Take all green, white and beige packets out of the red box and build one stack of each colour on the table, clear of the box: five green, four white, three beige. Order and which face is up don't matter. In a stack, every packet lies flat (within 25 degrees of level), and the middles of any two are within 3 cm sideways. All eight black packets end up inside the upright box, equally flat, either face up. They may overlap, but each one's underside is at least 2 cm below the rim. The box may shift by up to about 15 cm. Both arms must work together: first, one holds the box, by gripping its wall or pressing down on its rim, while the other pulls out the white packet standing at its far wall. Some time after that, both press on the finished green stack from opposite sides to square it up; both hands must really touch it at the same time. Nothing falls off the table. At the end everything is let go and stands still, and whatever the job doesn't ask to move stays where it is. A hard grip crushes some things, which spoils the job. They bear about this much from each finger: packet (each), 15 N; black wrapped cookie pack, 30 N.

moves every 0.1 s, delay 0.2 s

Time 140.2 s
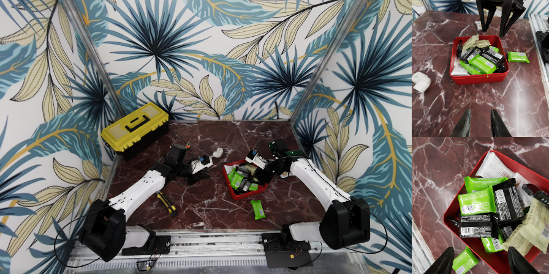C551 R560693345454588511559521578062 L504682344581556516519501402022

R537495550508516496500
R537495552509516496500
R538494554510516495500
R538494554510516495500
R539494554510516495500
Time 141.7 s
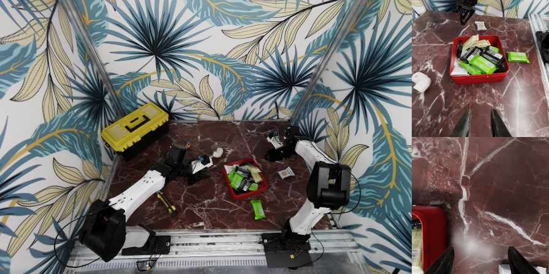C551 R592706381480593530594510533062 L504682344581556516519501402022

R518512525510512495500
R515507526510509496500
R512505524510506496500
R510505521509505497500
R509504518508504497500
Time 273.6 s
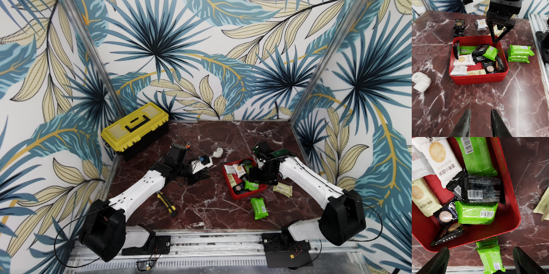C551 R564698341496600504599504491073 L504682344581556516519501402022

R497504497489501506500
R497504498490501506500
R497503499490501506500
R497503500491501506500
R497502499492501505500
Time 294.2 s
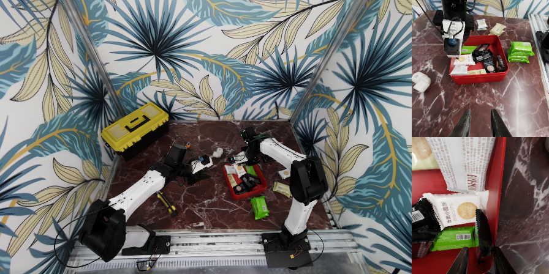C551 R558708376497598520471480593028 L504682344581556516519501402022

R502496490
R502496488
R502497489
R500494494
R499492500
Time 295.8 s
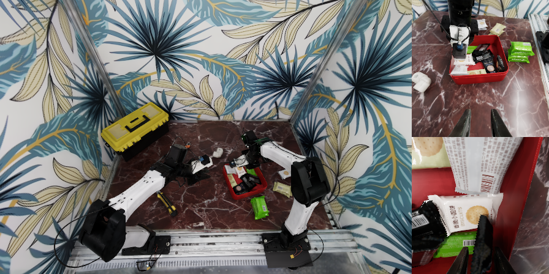C551 R560712374497598521469479593028 L504682344581556516519501402022

R506503503
R504501502
R503500502
R503500501500501502495
R503500501500501502495
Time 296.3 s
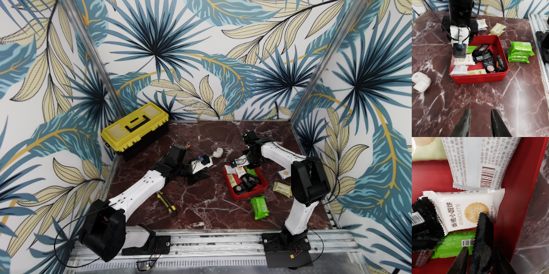C551 R561713374497598521469479593028 L504682344581556516519501402022

R502500501499501502495
R500499500500500501495
R499499500500500501495
R499499500500500500495
R499499500500500500495
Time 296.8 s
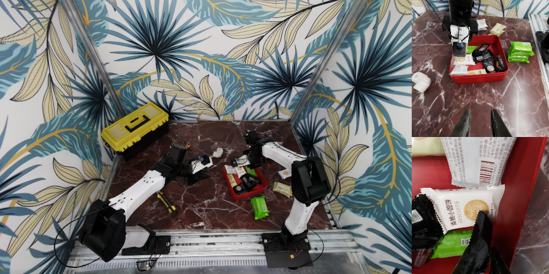C551 R562713375496598521470479593020 L504682344581556516519501402022

R499499500500500500495
R499499500500500500495
R499499500500500500495
hold
hold
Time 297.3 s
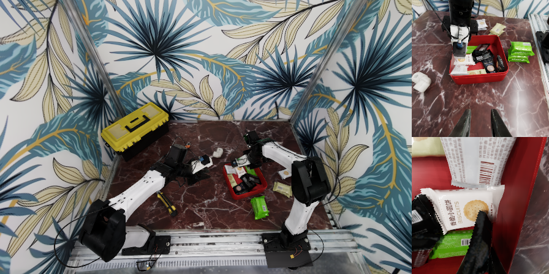C551 R562713375496598521470479593014 L504682344581556516519501402022

hold
R500499500500500500508
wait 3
R497489500
R494479500
R495456501
R497439500
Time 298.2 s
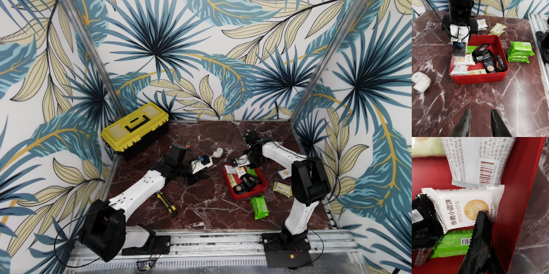C551 R562712375496598521470479593013 L504682344581556516519501402022

R496432493505501500500
R496432485509502499500
R492454470513502499500
R490475462515503498500
R489495458516504497500
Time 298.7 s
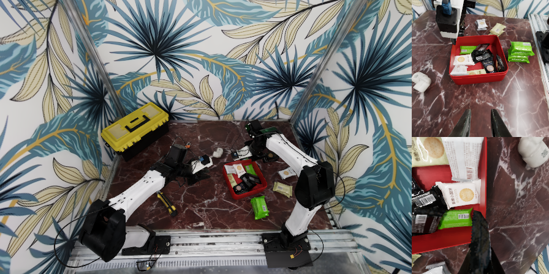C551 R559692375494597525470474592012 L504682344581556516519501402022

R492501474513505498500
R491499483517506499500
R489497484520507500500
R486498474522507500500
R489493483520506501500
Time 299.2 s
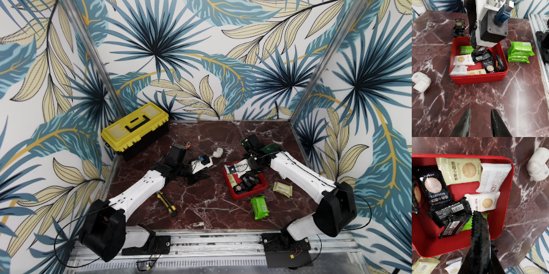C551 R555691357497593536468465588012 L504682344581556516519501402022

R490492486521508502500
R490494484521509502500
R488497474522508502500
R492494483519508503500
R493493485520510504500
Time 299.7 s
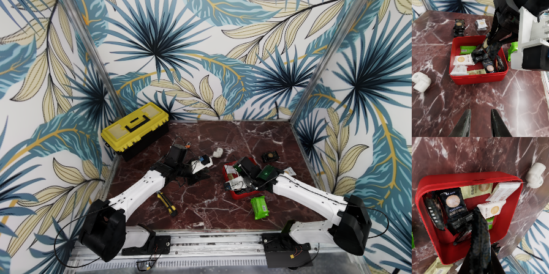C551 R549693343498586552466451580012 L504682344581556516519501402022

R492493482522511504500
R488496472523509503500
R494495481519509504500
R498497483520511503500
R498500480521511502500
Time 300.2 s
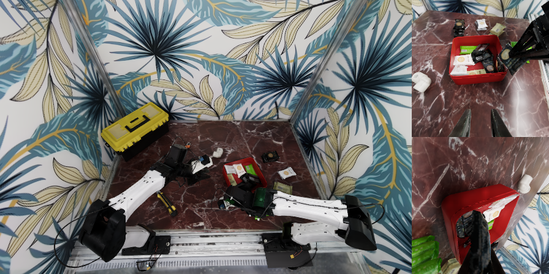C551 R542694329497575566466437570012 L504682344581556516519501402022

R494503471523509501500
R499500483519509502500
R503505497517509505500
R503508506514508508500
R502515506513505506500
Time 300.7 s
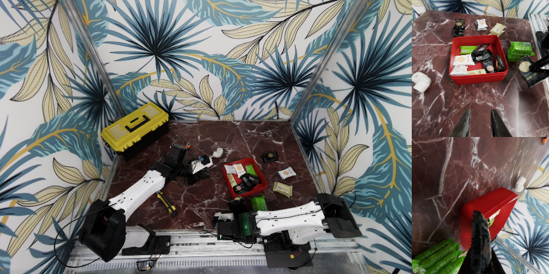C551 R539699318502563578467427560012 L504682344581556516519501402022

R500519504511503504500
R496514503510501505500
R495510504509500506500
R496506504508500506500
R497505504508500505500
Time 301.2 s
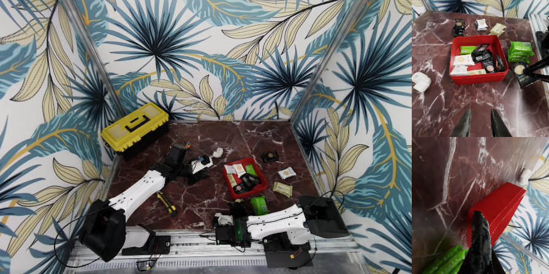C551 R540707318507558581471423557012 L504682344581556516519501402022

R497504504507500505500
R498504504507499504500
R498504504507499503500
R498503504507499503500
R498500504507499502500
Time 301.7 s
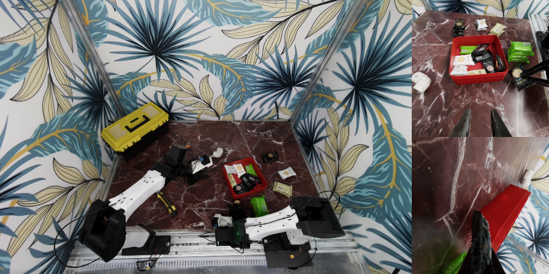C551 R540711318506557582474421556012 L504682344581556516519501402022

R499497504506499502500
R499495504506499502500
R500495504506499502500
R500495504506499502500
R501495504506499501500
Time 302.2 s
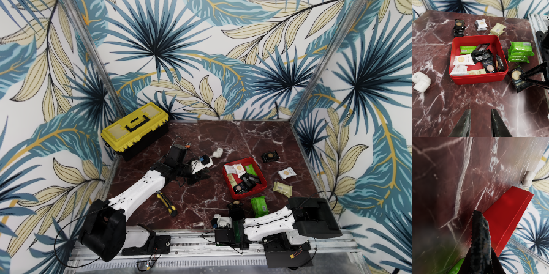C551 R539713318505557582475421556012 L504682344581556516519501402022

R500495504506499501500
R499495502504499501500
R499497501
hold
hold
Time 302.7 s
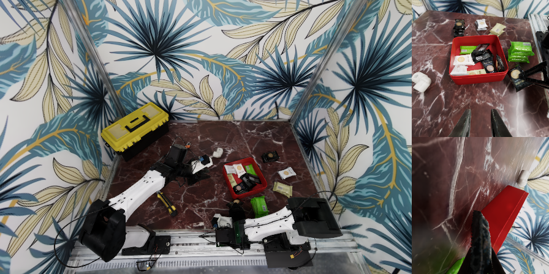C551 R539712319504553585475419552013 L504682344581556516519501402022

hold
hold
R500507500
R500514500
R500516500
R500516500
